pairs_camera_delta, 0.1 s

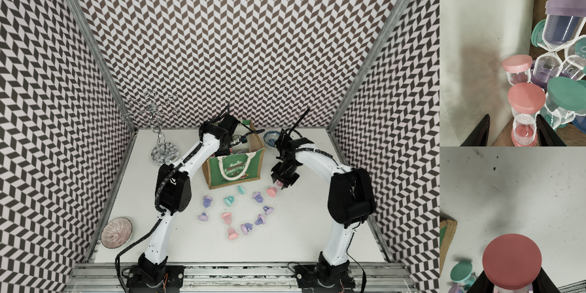R 258 165 903, -10 68 73, 72 56 -42, 35. L 2 5 961, -2 16 99, 22 96 -15, 52. Camera 883, -1 -63 -77

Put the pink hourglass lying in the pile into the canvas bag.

R: position x=-5 y=-70 z=-48 rotation rx=+5.6 ry=-14.5 rz=+0.2 grip=-17 | L: position x=+2 y=-24 z=-74 rotation rx=+1.5 ry=+5.1 rz=+1.6 grip=-1
